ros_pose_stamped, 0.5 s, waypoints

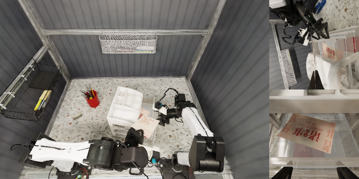R 252 -182 165, 17 82 -55, 98 -21 -1, 74. L 93 -87 322, 73 -49 -48, -39 28 -88, 0. Camera -118 -56 886, 63 -1 -77, -2 -100 -1
right_pose: {position: {x: 0.2522, y: -0.1821, z: 0.1653}, orientation: {x: -0.687, y: -0.550, z: -0.365, w: 0.303}}
right_gripper: {position: 0.0742}
left_pose: {position: {x: 0.0933, y: -0.0867, z: 0.3223}, orientation: {x: -0.399, y: 0.761, z: -0.448, w: 0.246}}
left_gripper: {position: 0.0005}

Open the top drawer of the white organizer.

right_pose: {position: {x: 0.2376, y: -0.2261, z: 0.1672}, orientation: {x: -0.681, y: -0.556, z: -0.363, w: 0.308}}
right_gripper: {position: 0.0595}
left_pose: {position: {x: 0.0933, y: -0.0871, z: 0.3220}, orientation: {x: -0.400, y: 0.761, z: -0.446, w: 0.247}}
left_gripper: {position: 0.0000}
